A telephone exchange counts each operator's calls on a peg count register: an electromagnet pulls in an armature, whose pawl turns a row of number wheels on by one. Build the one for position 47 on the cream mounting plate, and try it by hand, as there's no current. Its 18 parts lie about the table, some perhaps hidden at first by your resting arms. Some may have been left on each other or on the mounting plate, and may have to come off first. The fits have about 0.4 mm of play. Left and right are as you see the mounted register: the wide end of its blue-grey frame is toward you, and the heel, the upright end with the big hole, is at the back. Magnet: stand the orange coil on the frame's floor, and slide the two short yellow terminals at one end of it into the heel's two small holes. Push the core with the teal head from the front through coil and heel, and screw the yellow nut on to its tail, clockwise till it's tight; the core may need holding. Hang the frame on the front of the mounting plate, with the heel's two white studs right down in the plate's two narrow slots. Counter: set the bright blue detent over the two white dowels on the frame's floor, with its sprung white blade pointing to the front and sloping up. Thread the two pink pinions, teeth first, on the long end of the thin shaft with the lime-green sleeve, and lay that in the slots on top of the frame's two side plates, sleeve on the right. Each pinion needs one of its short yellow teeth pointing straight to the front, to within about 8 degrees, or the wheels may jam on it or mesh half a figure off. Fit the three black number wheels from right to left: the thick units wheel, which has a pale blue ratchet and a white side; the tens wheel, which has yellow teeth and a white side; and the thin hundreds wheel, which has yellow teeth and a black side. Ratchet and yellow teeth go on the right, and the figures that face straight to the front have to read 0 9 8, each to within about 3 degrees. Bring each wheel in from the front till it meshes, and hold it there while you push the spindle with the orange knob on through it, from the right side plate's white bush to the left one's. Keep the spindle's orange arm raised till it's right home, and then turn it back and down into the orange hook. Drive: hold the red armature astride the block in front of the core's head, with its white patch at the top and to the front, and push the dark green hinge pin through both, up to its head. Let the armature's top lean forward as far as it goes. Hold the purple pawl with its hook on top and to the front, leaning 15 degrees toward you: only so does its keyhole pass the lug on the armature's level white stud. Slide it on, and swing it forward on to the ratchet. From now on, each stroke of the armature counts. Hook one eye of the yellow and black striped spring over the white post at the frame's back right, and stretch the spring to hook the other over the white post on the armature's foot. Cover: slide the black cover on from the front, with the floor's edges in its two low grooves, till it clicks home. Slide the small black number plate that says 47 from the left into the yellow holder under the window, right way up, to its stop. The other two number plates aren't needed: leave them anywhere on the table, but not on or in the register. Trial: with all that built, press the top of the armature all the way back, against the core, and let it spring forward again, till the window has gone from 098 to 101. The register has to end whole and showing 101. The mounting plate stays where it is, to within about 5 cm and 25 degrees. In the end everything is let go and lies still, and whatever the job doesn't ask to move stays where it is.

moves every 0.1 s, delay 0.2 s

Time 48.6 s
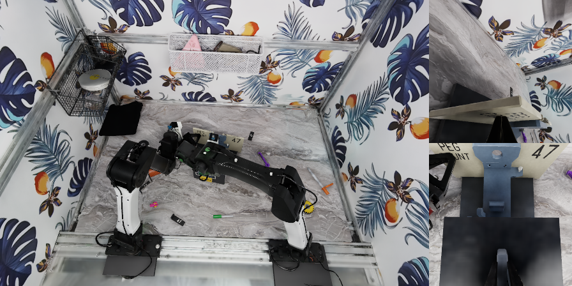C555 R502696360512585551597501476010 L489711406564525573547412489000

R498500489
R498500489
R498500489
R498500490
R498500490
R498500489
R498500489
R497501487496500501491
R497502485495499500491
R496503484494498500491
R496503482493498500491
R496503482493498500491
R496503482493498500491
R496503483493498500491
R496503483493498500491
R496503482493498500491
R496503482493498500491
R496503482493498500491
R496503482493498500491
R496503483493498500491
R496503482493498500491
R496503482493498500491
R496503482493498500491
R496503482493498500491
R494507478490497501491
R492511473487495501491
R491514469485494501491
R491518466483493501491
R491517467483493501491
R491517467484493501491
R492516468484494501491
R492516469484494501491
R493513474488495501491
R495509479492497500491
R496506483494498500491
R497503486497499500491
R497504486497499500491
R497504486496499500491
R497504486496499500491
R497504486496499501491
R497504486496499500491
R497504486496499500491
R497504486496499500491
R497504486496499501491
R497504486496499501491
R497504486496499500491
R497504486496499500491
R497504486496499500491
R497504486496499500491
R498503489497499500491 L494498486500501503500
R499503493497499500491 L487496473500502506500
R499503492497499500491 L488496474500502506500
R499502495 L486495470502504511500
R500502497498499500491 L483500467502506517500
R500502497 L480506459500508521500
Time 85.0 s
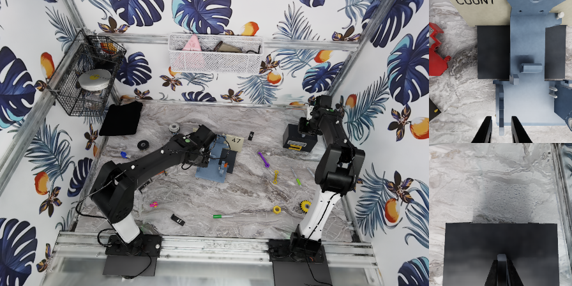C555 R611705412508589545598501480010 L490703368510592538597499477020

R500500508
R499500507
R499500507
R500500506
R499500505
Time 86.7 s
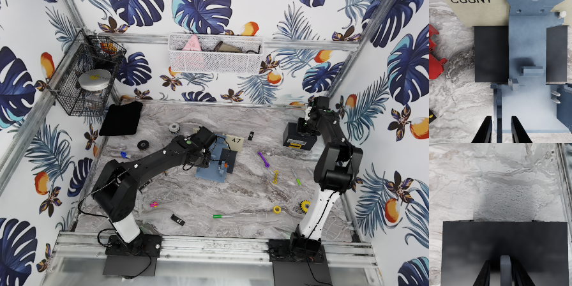C555 R610708412507590543598502479025 L491707369511592539597498477020

R481453461503491498524 L499513506
R479464463502490498512 L499510505
R478472462501489498500 L498509504
R479476461500489498500 L498510504
R481477461500490497500 L498510504
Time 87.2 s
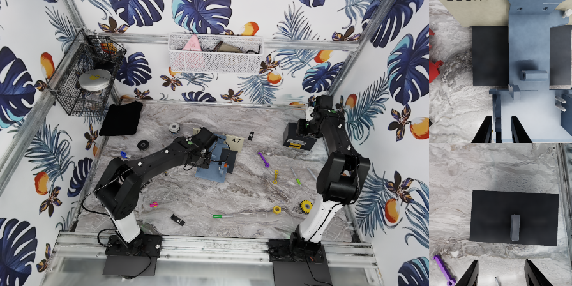C555 R603697401503590544599503486049 L491709370511592539597498476020

R481474460501490497500 L498509503498500501480
R480473459501489497500 L499505501499500501480
R481475460500490498500 L501501500500500500494
R481476460500490498500 L500501500500500500495
R481478461500490498500 L501501500500500500495
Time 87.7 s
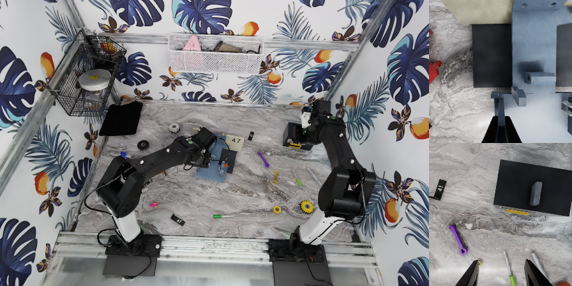C555 R594691387499591542600503497049 L490711371510592537597499476006

R483481461500490498500
R488484470500492498500
R491485474501493498500
R492487478502494498500
R492487478502494498500
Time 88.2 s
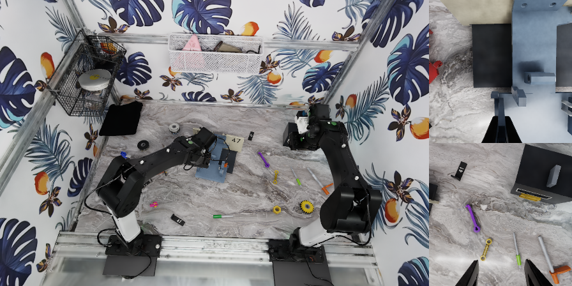C555 R587686377496591540600502505049 L490711371510592537597499476006

R493486480503495498500
R495486483503495498500
R496488484503496498500
R496489485502496498500
R496489485502496498500
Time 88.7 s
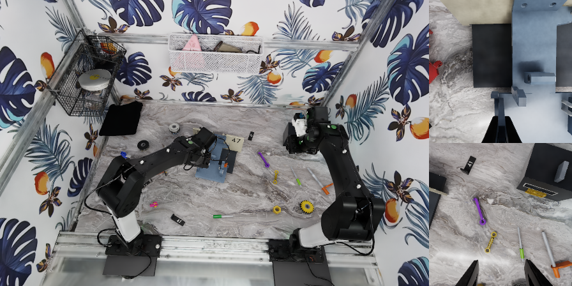C555 R584684373494591540600502509049 L490711371510592537597499476006

R497489485503496498500
R499489488503497498500
R501490489503497498500
R501491492503498498500
R502492492503498498500
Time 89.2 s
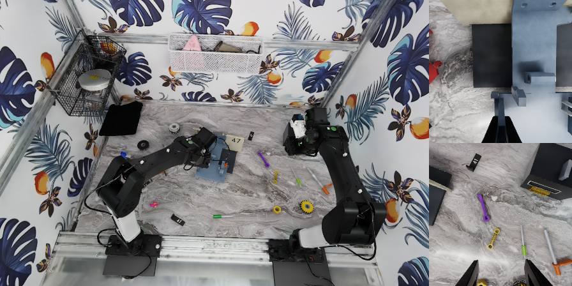C555 R582683371493591540599502511049 L490711371510592537597499476006

R502492493503498498500
R502492493503498498500
R502492494502498498500
R502496496
R502500498
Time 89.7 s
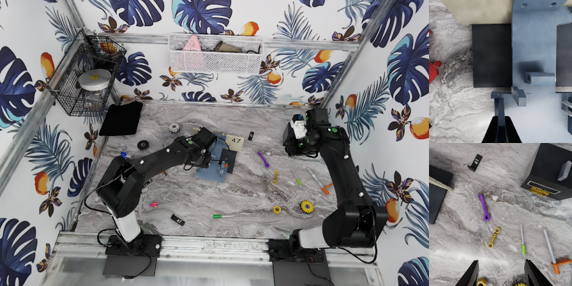C555 R582681369493590542599501513049 L490711371510592537597499476006

R502501500
R502501500
hold
hold
L499499500
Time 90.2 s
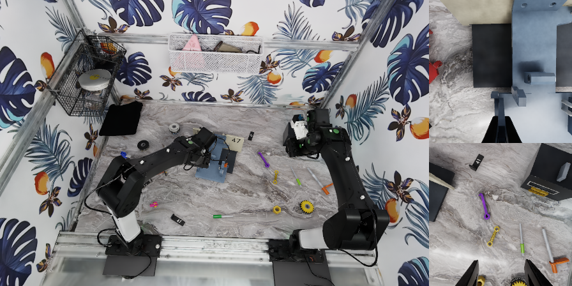C555 R582681369494591542599500514049 L491711371510592537597499476006

L499497499499500501495
L499493499
L499490498
L499485499
L499482499
L499478499
L500475500501500499495
L500476500
L500478500
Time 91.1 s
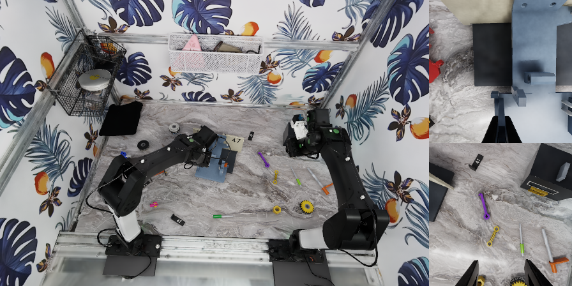C555 R582681369494591542599500514049 L490710371508593535597500476006

L500479500503500498495
L501479500503500498495
L500479500503500498495
L500479501503500498495
L500480501503500498495
L500482500503500498495
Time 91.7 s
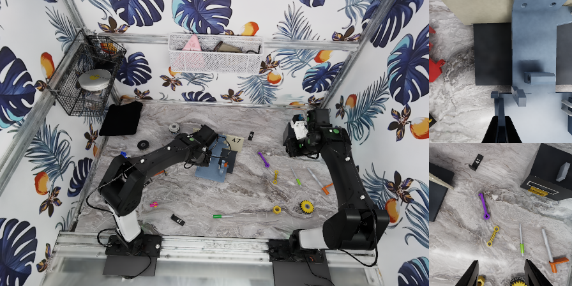C555 R582681369494591542599500514049 L490709371508593535597501476006

L500485500502500498495
L500489500
L501495501
L503500503
L503502503
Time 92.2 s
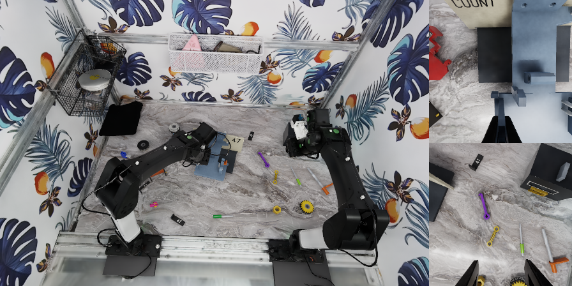C555 R582681369494591542599500514049 L490704370509593536597500476006

L503502503
L503502503
L503502503
L503502503
L502502502
L502502502
L501503501
L500503500
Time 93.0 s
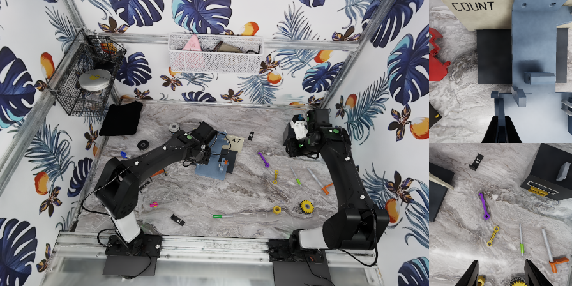C555 R582681369494591542599500514049 L490704371510592537597499476006

L500503500
L500502500
hold
hold
hold
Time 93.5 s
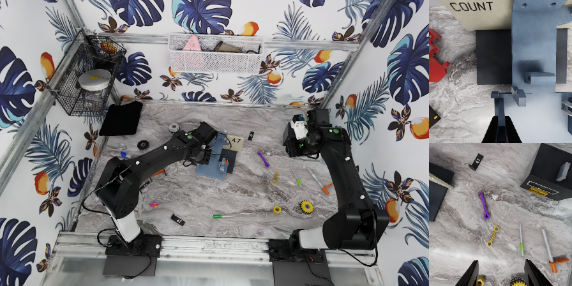C555 R582681369494591542599500514049 L491704371510593536597499476006

hold
L499499489501501500495
L498498478501502500495
L497500474501510500495
L497499473501518499495
L498500483501523499495
L500503492501526499495
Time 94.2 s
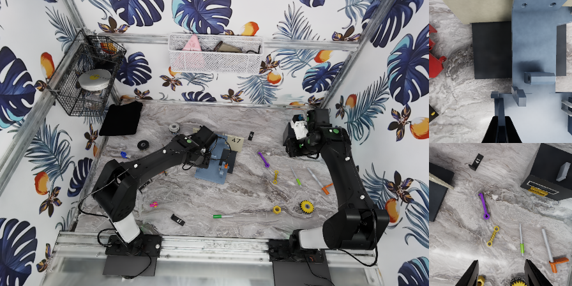C555 R582681369494591542599500514049 L490705366512593536595499470006

L501505498501526500495
L499506500501526500495
L499507500501526500495
L500509498500527500495
L500510497500528500495
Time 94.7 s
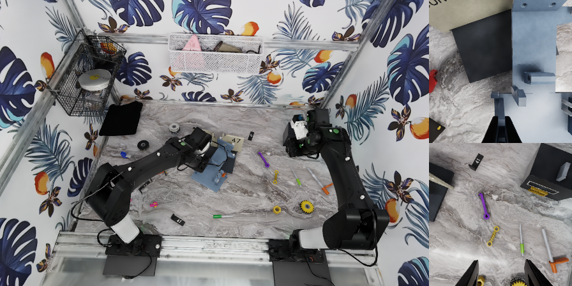C555 R582681369494591542599500514049 L490706366521592532583500444006

L500512496499528500495
L500515495498528500495
L500517494497528501495
L500517493497528500495
L501515493497528500495
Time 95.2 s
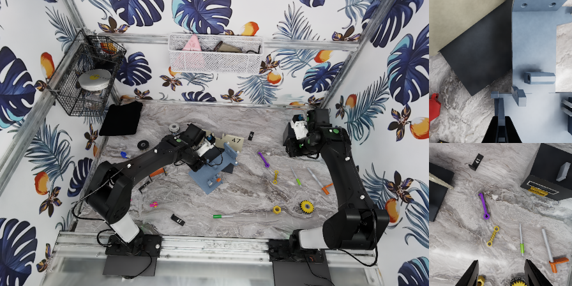C555 R582681369494591542599500514049 L490708367529592525562502422006

L502512494497528499495
L503510495497527499495
L503508495497527498495
L502507494497527498495
L501508492496527498495
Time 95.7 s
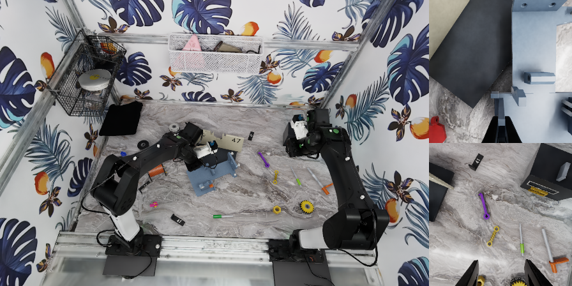C555 R582681369494591542599500514049 L489713369533593516536503407006

L501509490495527499495
L501510489494527499495
L501510489494527498495
L501512489494524498495
L500513488494521498495
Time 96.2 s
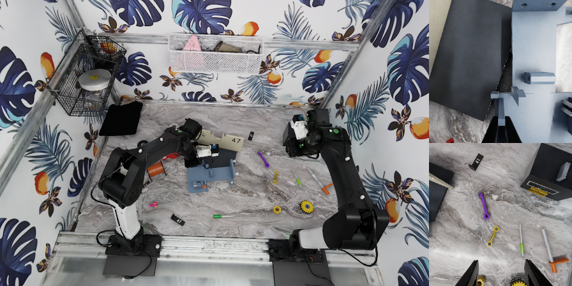C555 R582681369494591542599500514049 L490716372534594507507505400006

L500513487493517498495
L500512486493511497495
L499511485492506497495
L499510485492503497495
L499512484492502497495
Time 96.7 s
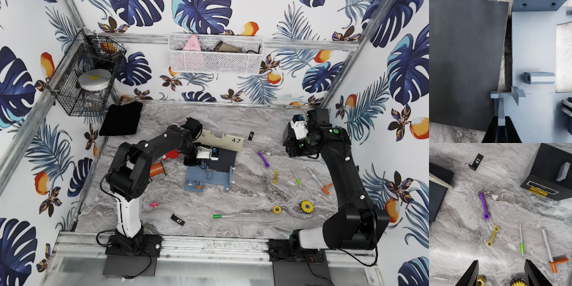C555 R582681369494591542599500514049 L490720374534594502489506401006

L499514483491501498495
L498513482491501498495
L497512481490501498495
L496512481490501499495
L496512481490501499495
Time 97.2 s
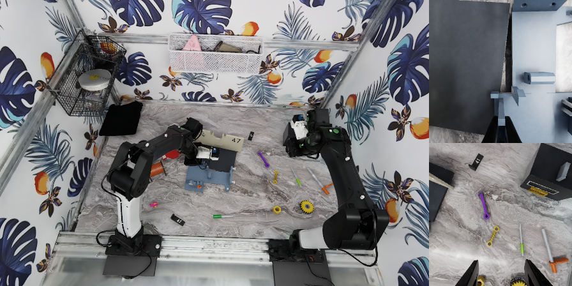C555 R582681369494591542599500514049 L491721374535593503489507401006

L496511481491501499495
L496511481491501499495
L496509483492501500495
L496508485493501501495
L497508485493501502495
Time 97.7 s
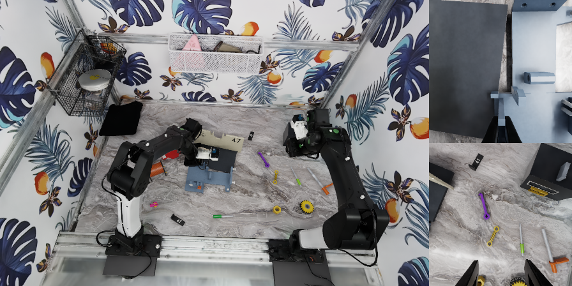C555 R582681369494591542599500514049 L491721374538593501489505401006

L496508486494501502495
L495508487494500503495
L495507489495500503495
L494507489495499503495
L494507490495499503495
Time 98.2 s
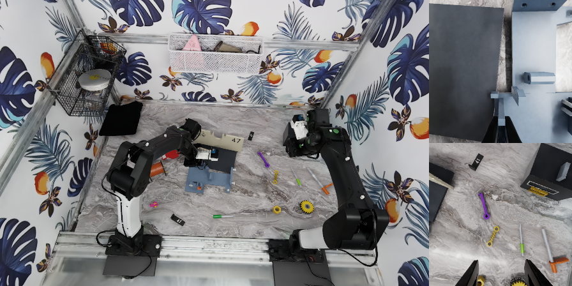C555 R582681369494591542599500514049 L491722373539592499488504401006

L494507491496499504495
L493507492496499504495
L493507492496499504495
L494507492496499504495
L494507492496499504495
L493507492496499504495
L493507492496499504495
L494507492496499504495
L494507492496499504495
L493507492496499504495
L496503495497500501495
L499500498497501498495
L498501497496501498514
L498501496497501500513
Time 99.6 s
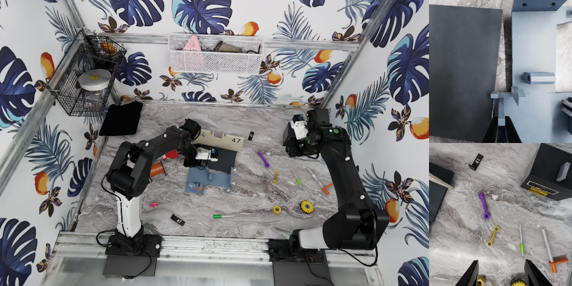C555 R582681369494591542599500514049 L492722372540592497487503401006

L495490502500501499510
L494475510504500498500
L485463515508497500500
L479452519511494502500
L470449522516490505540
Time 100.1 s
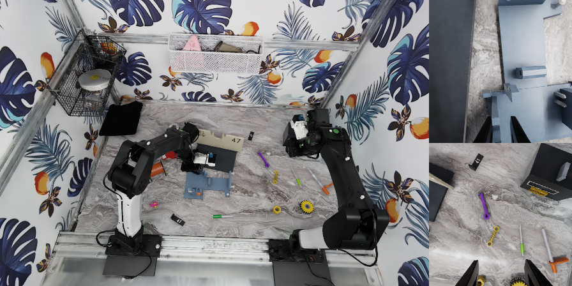C555 R582681369494591542599500514049 L486725365535592484488487402018

L463452524519486509540
L472464524518488508535
L468474519516486510515
L463479517516484511508
L469480519515487509500
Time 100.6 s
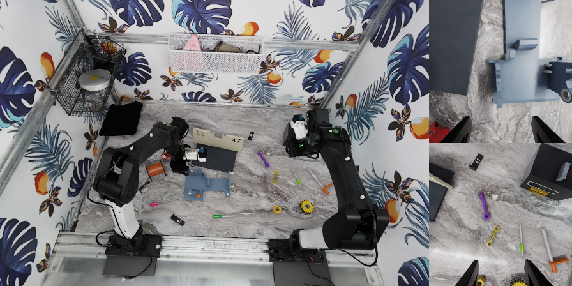C555 R582681369494591542599500514049 L475714365528596493500493400072

L466476522518486510500
L463477523519485511500
L470480522518487509500
L466481524519486510500
L463483524520484511500
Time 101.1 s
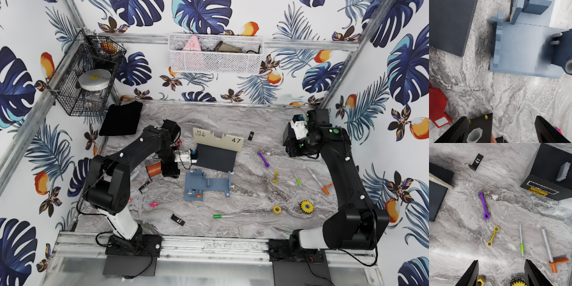C555 R582681369494591542599500514049 L461713362515599500516497401072

L470484525519487509500
L470484526519487509500
L472484528520488509500
L470487526519488509500
L478484528519490507500
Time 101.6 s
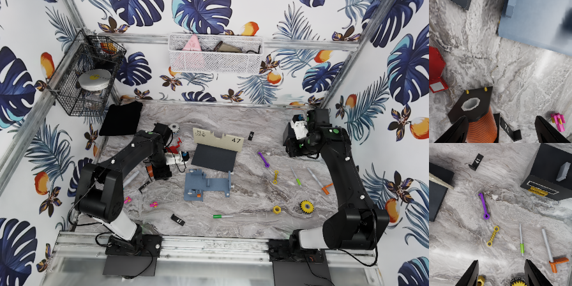C555 R582681369494591542599500514049 L450715359503600505528504404072

L482483529519492506500
L484483528518493505500
L483483526517493504500
L485482527517493504500
L486482527517494504500
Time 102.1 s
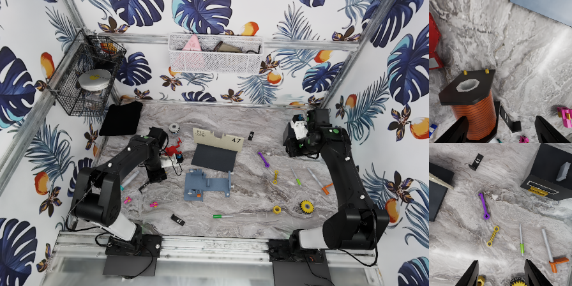C555 R582681369494591542599500514049 L444717358495600507535508407072

L487483527517494504500
L487483527517494504500
L487483527517494504500
L489483527516495503500
L491483527515496503500
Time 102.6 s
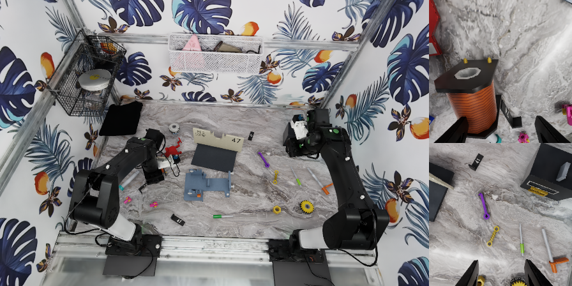C555 R582681369494591542599500514049 L441717357493599508539510408072

L493483527515496503500
L494482527515497502500
L495482527515497502500
L495482527515497502500
L496483525514498501500
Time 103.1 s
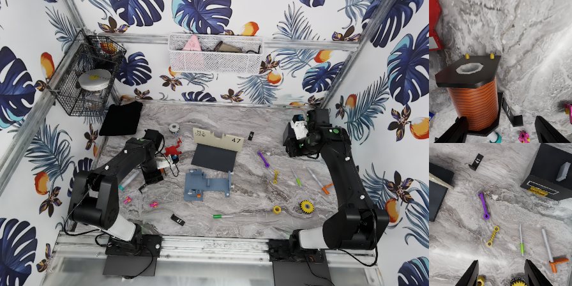C555 R582681369494591542599500514049 L439717358491599509540512409072

L498486521511498501500
L499490517508499500500
L501494511505500500500
L501497506
L501498502
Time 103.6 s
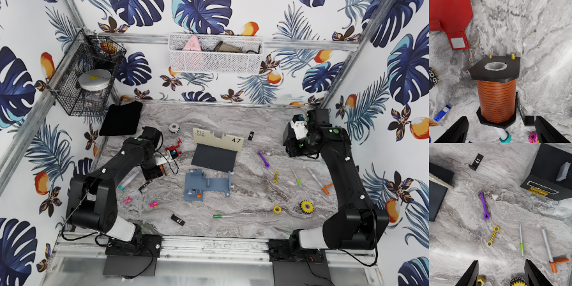C555 R582681369494591542599500514049 L438713363490598520542522412072

hold
hold
hold
hold
hold
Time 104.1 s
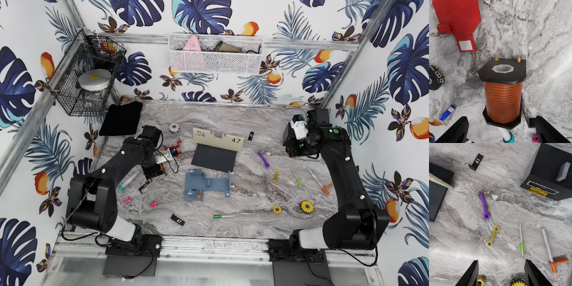C555 R582681369494591542599500514049 L438713364490597521542523412072

L503508505501500500500
L505515509503500500500
L505516510503500500500
L504523505
L504526501498501501500
L503526498497501501500
L502524498497501501500
L501522497497501501500
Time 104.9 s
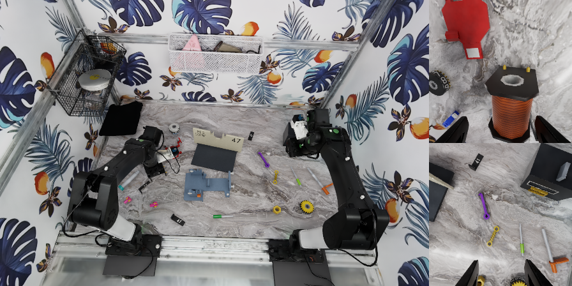C555 R582681369494591542599500514049 L439717368491596526542527413072

L501520497497501501500
L500521496497501501500
L500521496496501501500
L499521495496501501500
L500518494496501501500
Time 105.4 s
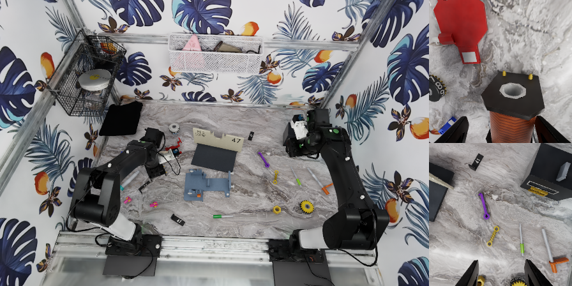C555 R582681369494591542599500514049 L439720369491596526542527414072

L500515493496501501500
L500514493496501501500
L500514493496501501500
L500514493496501501464
L500514493496501501464
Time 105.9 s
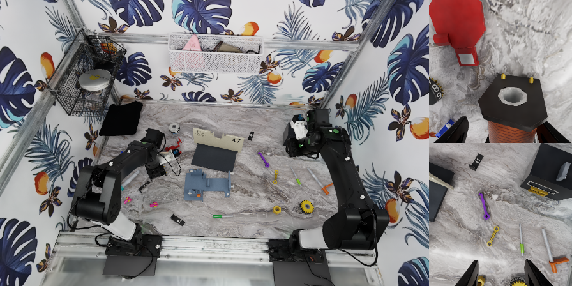C555 R582681369494591542599500514049 L440721369491596526542527414072

L500511494497501501481
L500510495497501501487
L499510495497501501487
L499510495497500501487
L499510495497500501490
L499510495497500501490
L499510495497501501490
L499510495497501501490
L499510495497501501490
L499510495497500501490
L499510495497500501490
L499510495497500501490
L499510495497501501490
L499510495497501501490
L499510495497501501490
L499510495497500501490
L499510495497500501490
L501498490495500501490
L502486484493500502490
L518476484494503502490
L533465486496506501490
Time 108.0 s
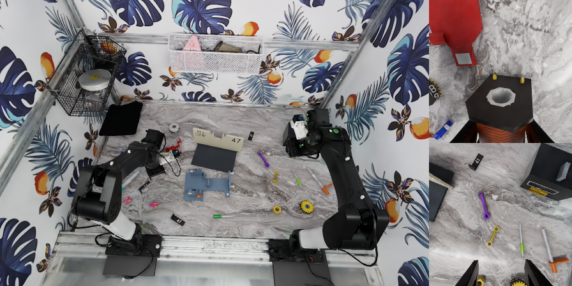C555 R582681369494591542599500514049 L440722368490597524542526413050

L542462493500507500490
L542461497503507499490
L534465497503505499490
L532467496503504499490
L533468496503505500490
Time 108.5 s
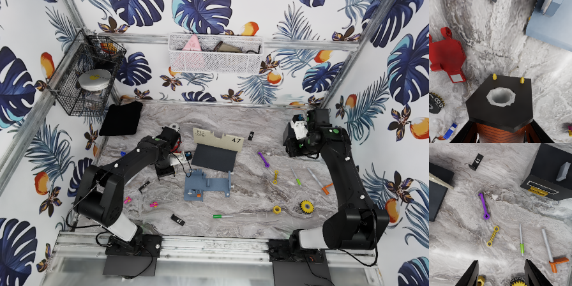C555 R582681369494591542599500514049 L455713364492598521529522407050

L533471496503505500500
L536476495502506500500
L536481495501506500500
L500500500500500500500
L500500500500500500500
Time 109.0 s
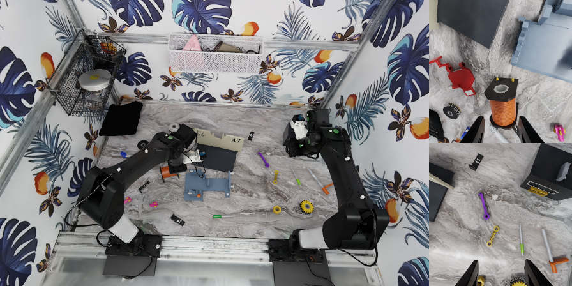C555 R582681369494591542599500514049 L470704363495597525519526405037

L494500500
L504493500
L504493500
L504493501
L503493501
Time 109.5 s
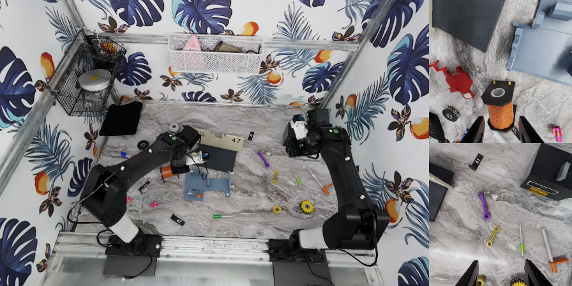C555 R582681369494591542599500514049 L470706362494597524519525405037

L503493501
L491500502502499498536
L481506503502498498536
L477509502503497497519
L475510501501496498500
L481508500501497498500
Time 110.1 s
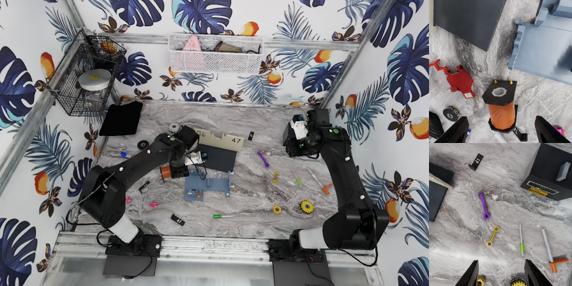C555 R582681369494591542599500514049 L466707363494597525521526406072

L485507499501497498500
L486506498500498498500
L488504498500498498500
L490504498
L490504497500498498500
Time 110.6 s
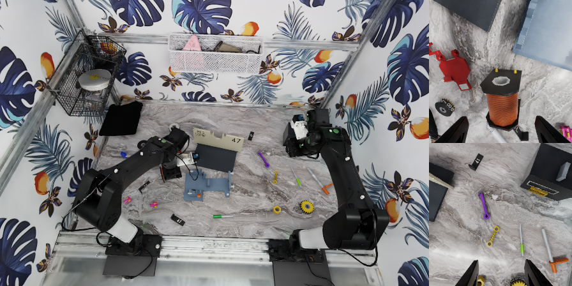C555 R582681369494591542599500514049 L459710363493597525525526407072

L490505496
L489504497500497498500
L492503497
L495502498
L498501498
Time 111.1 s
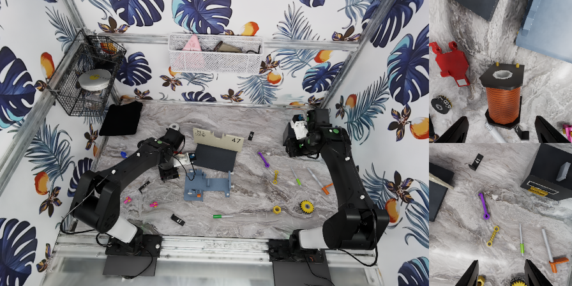C555 R582681369494591542599500514049 L456711363493597525527526407072

L498501498
L498501497
L498501497
L498501498
hold
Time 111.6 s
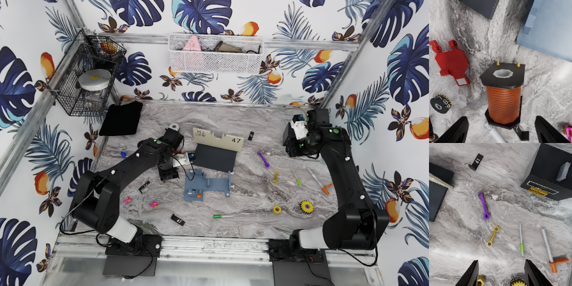C555 R582681369494591542599500514049 L456712362493597525527526407072

hold
hold
hold
hold
L500510505
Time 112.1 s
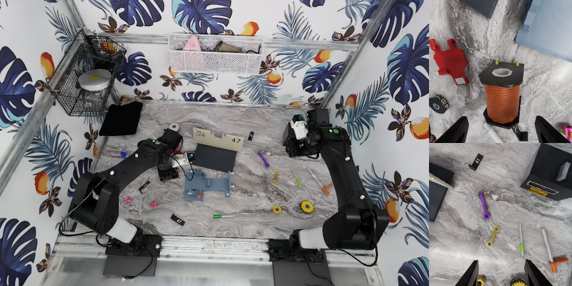C555 R582681369494591542599500514049 L456712362494597525528525407072

L500518508
L501520509501500500500
L501522507
L500521506499500501500
L500519505
L500515504
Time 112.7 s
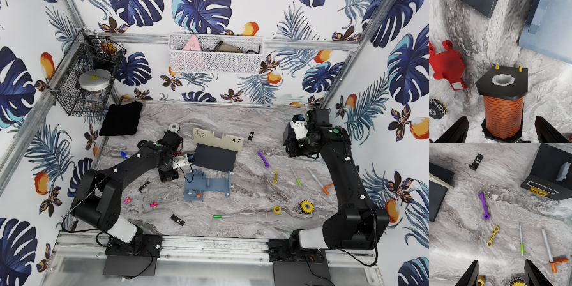C555 R582681369494591542599500514049 L455717364494596526528526408072

L499513503
L499513503
L499514502
L499515501497500501500
L499514501497500501500
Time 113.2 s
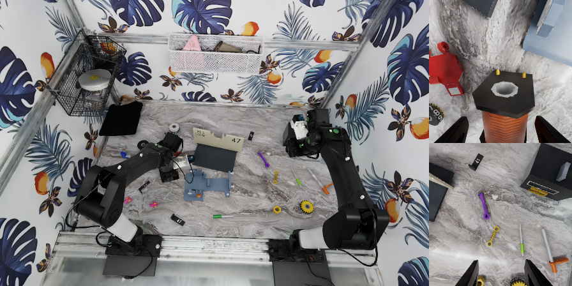C555 R582681369494591542599500514049 L455721365494596526529527408072

L498514501497500501500
L499511500
L499509499
L500507499
L500507499
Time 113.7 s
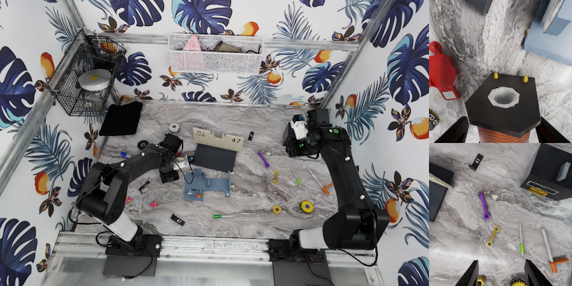C555 R582681369494591542599500514049 L455723366494597525529526408072

L499507498
L499507498
L500506498
L500504499
hold
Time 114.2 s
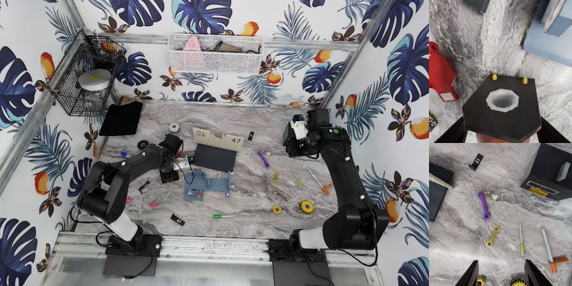C555 R582681369494591542599500514049 L455724365494597524528525407072

hold
L500500500500500500464
L500500500500500500464
L500500500500500500481
L500500500500500500486
